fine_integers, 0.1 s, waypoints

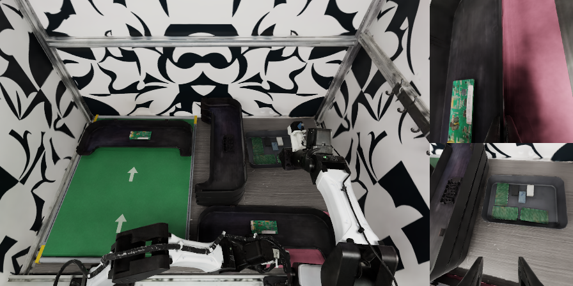R 374 -298 217, 65 17 -74, 16 -98 -9, 37. L 123 -223 25, 37 -60 -71, -88 3 -48, 4. Camera -104 -43 911, 61 -1 -79, -1 -100 1
37439,-29804,21736,-27988,-1718,-10612,3687,12341,-22256,2460,17805,-21809,11447,378

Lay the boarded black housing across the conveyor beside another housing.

37365,-29771,21675,-27969,-1768,-10572,3601,12371,-22160,4037,17934,-21756,11564,0
